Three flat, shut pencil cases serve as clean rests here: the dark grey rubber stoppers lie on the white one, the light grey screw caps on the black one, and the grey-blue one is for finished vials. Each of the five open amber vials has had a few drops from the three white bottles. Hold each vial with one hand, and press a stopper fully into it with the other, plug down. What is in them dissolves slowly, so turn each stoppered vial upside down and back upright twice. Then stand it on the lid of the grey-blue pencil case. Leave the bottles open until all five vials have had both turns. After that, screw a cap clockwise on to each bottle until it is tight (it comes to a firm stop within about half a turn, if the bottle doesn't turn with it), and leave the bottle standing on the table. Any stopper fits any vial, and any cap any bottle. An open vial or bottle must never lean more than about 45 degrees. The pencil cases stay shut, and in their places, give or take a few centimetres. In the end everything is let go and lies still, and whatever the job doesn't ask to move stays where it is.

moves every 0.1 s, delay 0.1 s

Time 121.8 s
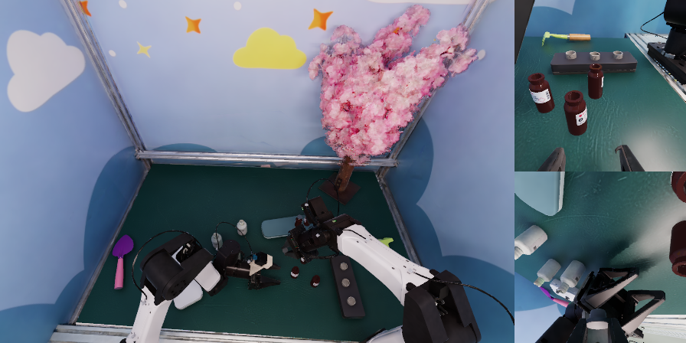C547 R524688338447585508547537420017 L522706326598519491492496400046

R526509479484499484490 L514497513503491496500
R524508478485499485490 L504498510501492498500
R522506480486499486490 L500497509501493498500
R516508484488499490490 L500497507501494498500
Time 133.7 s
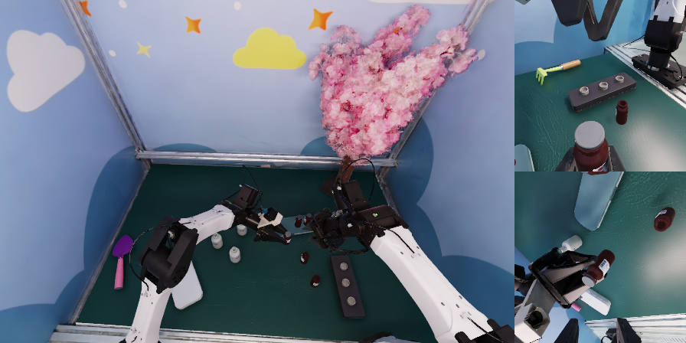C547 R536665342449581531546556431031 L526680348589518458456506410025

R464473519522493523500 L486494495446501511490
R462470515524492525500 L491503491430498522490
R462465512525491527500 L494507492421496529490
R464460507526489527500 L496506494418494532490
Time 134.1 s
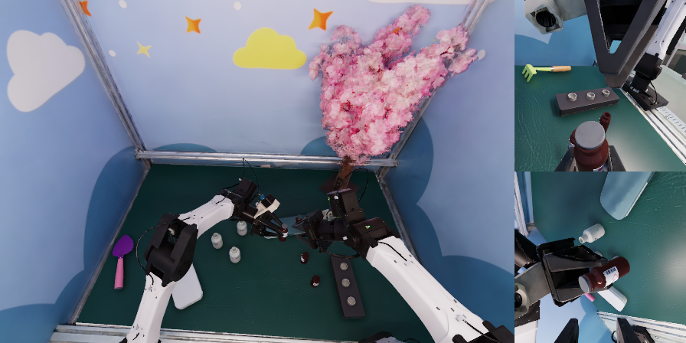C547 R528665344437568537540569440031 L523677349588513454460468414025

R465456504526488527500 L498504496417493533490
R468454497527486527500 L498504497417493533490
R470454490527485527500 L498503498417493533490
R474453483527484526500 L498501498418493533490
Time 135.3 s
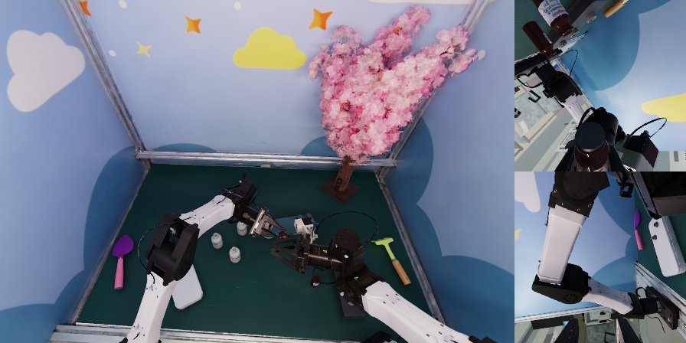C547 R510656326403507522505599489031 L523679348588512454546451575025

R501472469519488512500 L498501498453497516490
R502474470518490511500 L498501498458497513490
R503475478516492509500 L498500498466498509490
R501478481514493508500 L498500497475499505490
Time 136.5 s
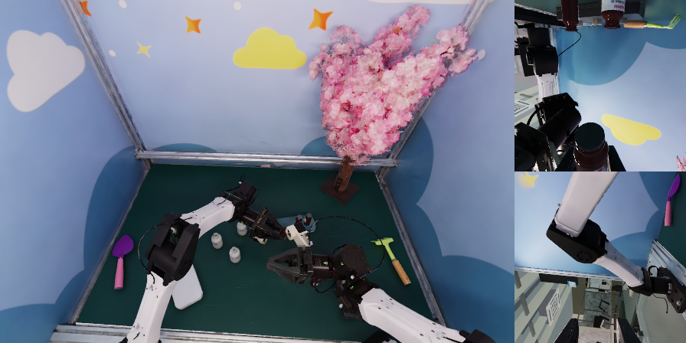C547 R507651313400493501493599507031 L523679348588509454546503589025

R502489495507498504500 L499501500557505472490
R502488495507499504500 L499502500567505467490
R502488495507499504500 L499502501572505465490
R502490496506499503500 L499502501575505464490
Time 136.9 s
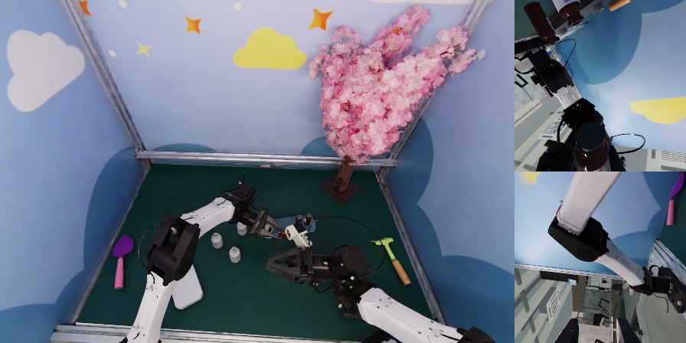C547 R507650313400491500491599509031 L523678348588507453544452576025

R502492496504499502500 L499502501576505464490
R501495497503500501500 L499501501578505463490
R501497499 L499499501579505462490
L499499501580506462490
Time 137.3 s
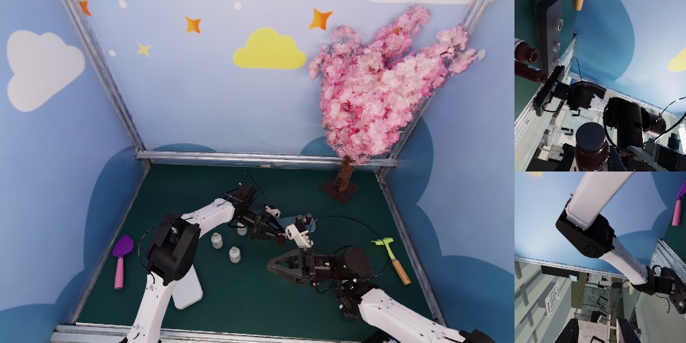C547 R507648311401489498489599513031 L523679347588506452520405525025

L499497501580506462490
R499501501 L499496501581506462490
R499501501 L499497502581506461490
R500501502 L500499502581506461490
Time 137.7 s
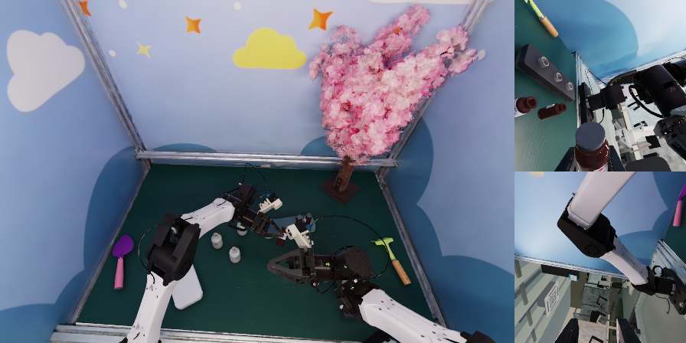C547 R508647311401489498489598513031 L523679347587507452483411457025

R500501502 L500500503581505461490
L500501503580505461490
L500501503559504472490
L499500502539502482490
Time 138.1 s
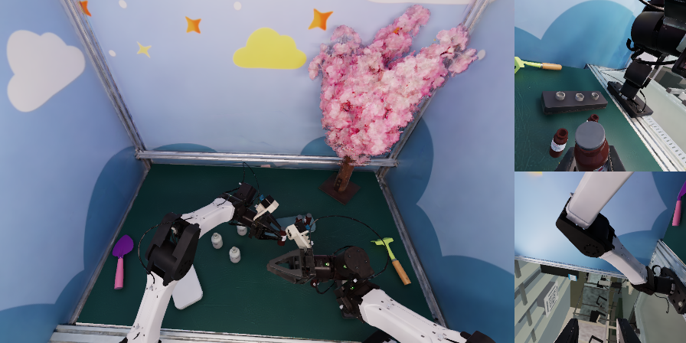C547 R507648311401490498489599513031 L523679347587507452456470416025

L500499502522501490490
L500499502513501494490
L500499502509500496490
L500499503506500498490
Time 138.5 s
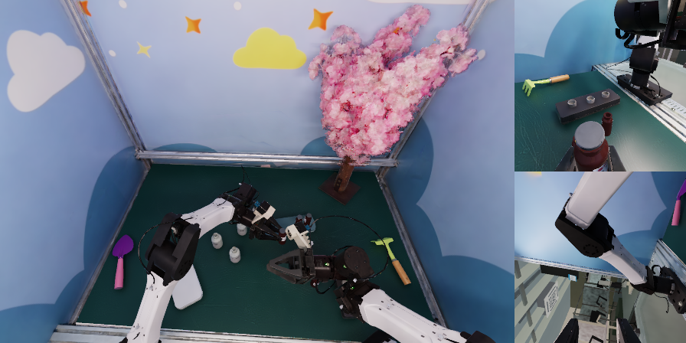C547 R507648311401490498490599513031 L523679347587507452452494413025

L500500502504500499490
L500500502
L499502502
L499505501
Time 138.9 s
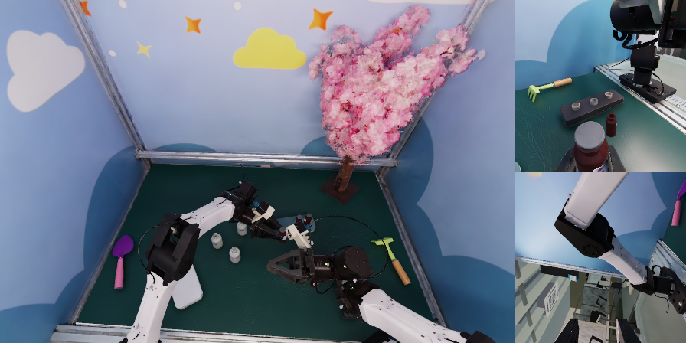C547 R507648311401490499490599513031 L523677347587507452451501413025

L499506501
L500507501
L500507501
L500507501
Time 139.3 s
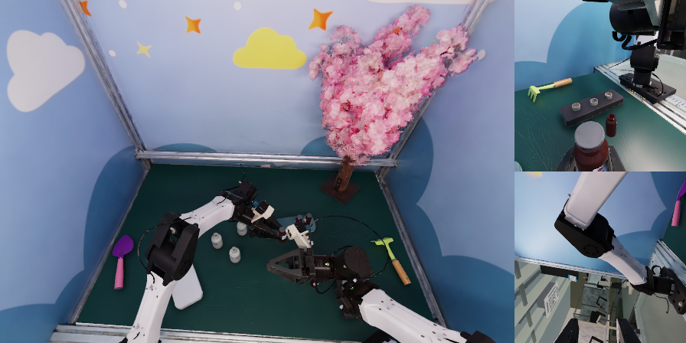C547 R507648311401490499490599513031 L522677347587507452451501413025

L500505501
L500503501
hold
hold
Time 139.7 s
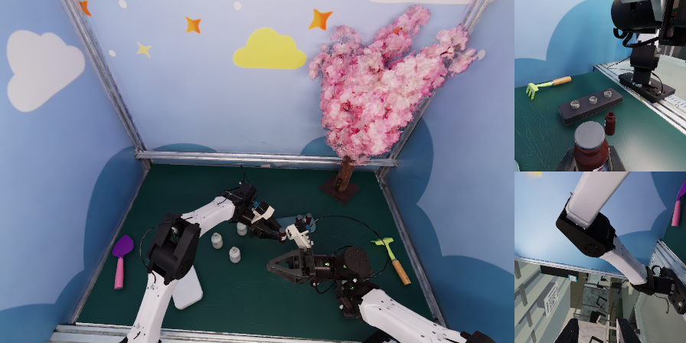C547 R507648311401490499490599513031 L522678347587507452451499413025

hold
hold
L500501500480498510490
L500501500459497520490
L500500500441496528490
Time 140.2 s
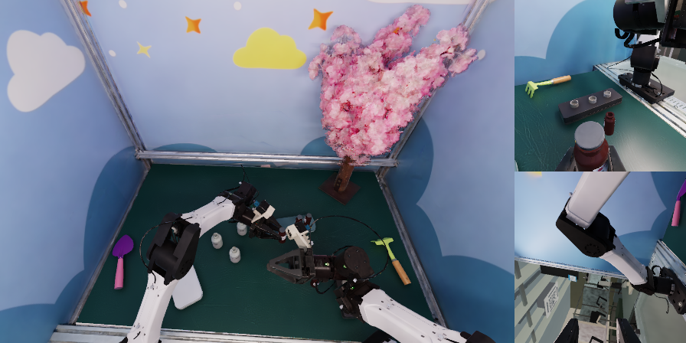C547 R507648311401490499490599513031 L522678347587508452453486413025

L500500500432495533490
L500501499427494535490
L500501498425494536490
L500501498424494537490
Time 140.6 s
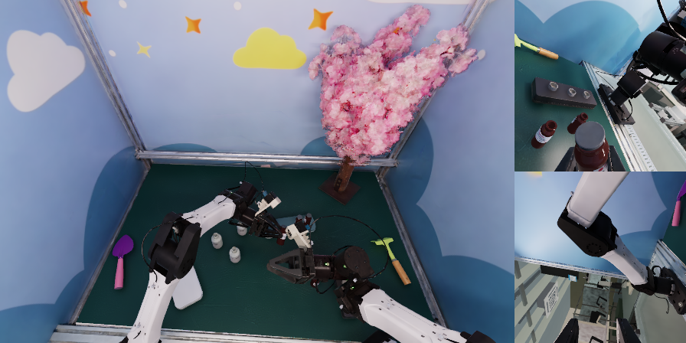C547 R507648311401490499490599513031 L523678348587507451470430435025

L500500498425494536490
L500499498425494536490
L500499498425494536490
L500498498425494536490
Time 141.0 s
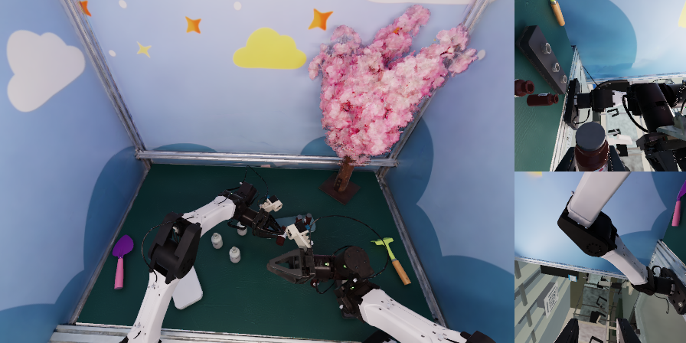C547 R507648311401490499490599513031 L523679348587507452507400498025

L500497498425494536490
L500497498426494536490
L500497498426494536490
L499497497425494536490
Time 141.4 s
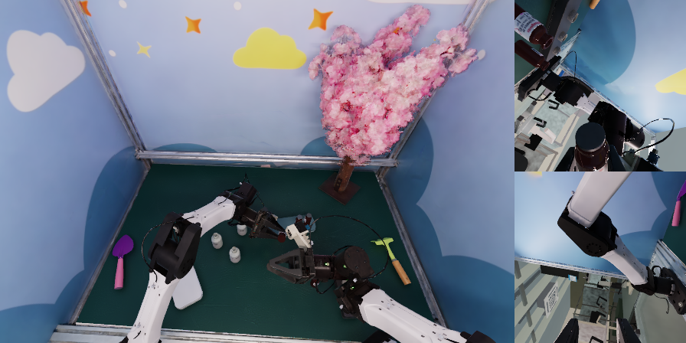C547 R507648311401490499490599513031 L523680348588507453539431561025

L499497497425494536490
L499497497445496526490
L499496497465497517490
L499496497502500499490
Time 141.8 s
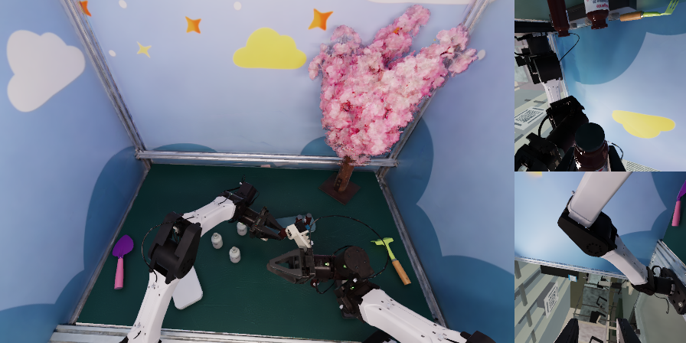C547 R507648311401490499490599513031 L523680348588507453547492588025

L500495497531502485490
L500493497553504474490
L500490498566505468490
L500486498573506465490
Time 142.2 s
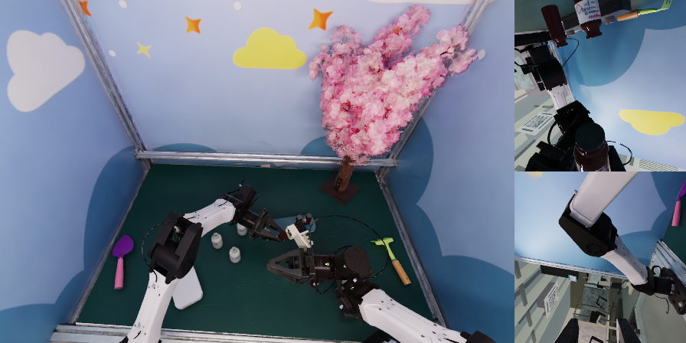C547 R507648311401490499490599513031 L523682348588507453547469583025

L499486497576506463490
L499486497577506462490
L500485498578506462490
L500485498578506462490
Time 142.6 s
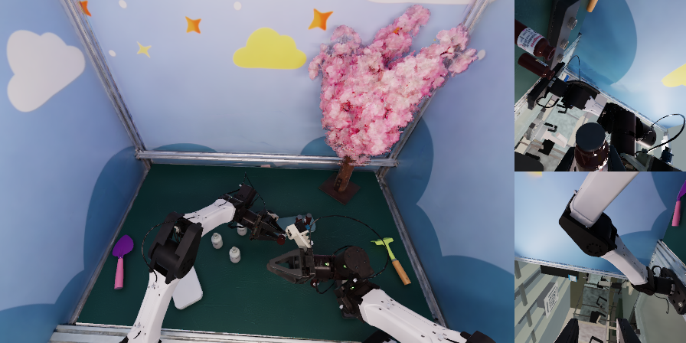C547 R507648311401490499490599513031 L523682348588507453528413540025

L499486497579506462490
L499486497579506462490
L499486497580506461490
L499485497580506461490
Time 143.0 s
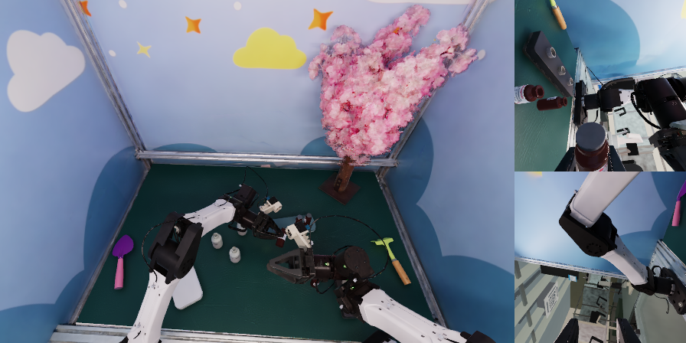C547 R507648311401490499490599513031 L523682348588507452493404473025

L499485497580506461490
L499484497580507461490
L499483497581507461490
L504490510561504472490
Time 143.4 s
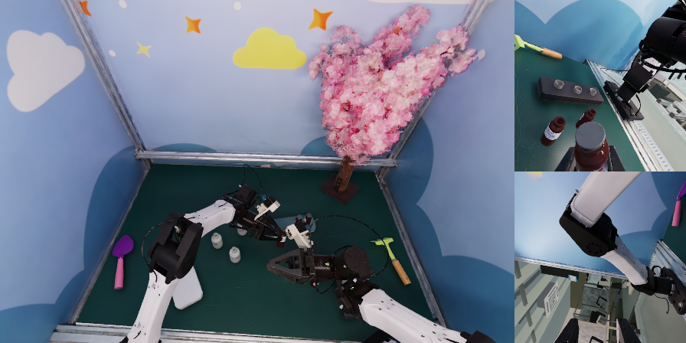C547 R507648311401490499490599513031 L523683348587508452461453421025

L508499523540501483490
L511511534522498493490
L507517525511498498490
L507522526506497501490
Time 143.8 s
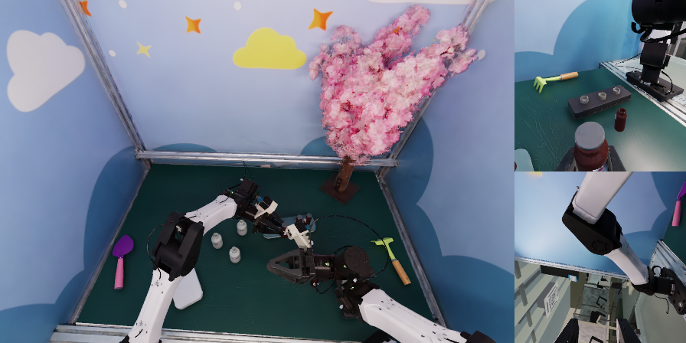C547 R507648311401490499490599513031 L525682355588509454454496411025

L508519529504496501490
L511519535504495501490
L508515526502496501490
L508517527502496502490
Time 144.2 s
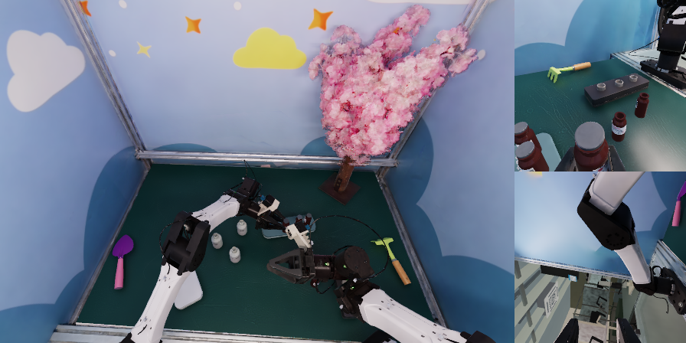C547 R507648311401490499490599513031 L528689363590512458457500410025

L509517528502495502490
L510518530502495501490
L506516521500496501490
L507516515500497501490
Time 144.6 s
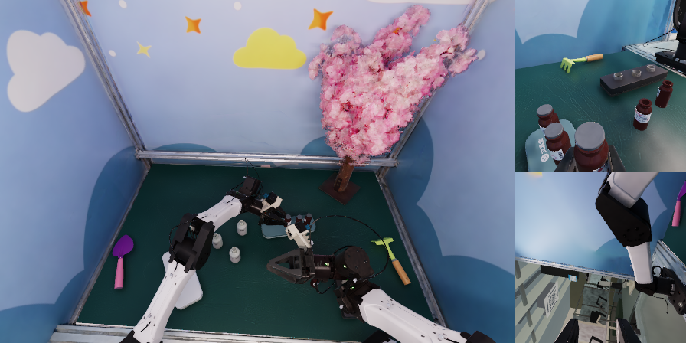C547 R507648311401490499490599513031 L530696371591514462461501408025

L509513510
L510511508502498500490
L510511506
L509510504
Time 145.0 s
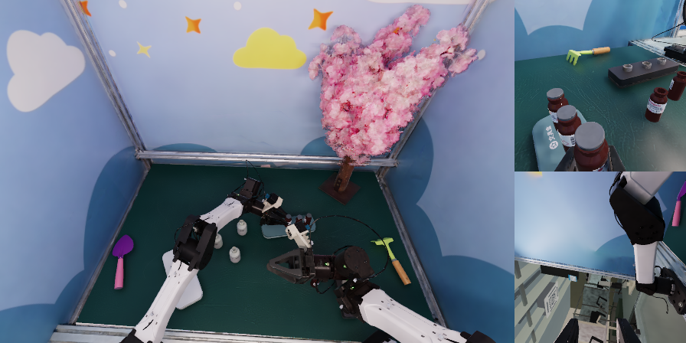C547 R507648311401490499490599513031 L532701375592515464463500407025

L508508503
L507507502
L507506501501499500490
L507506500
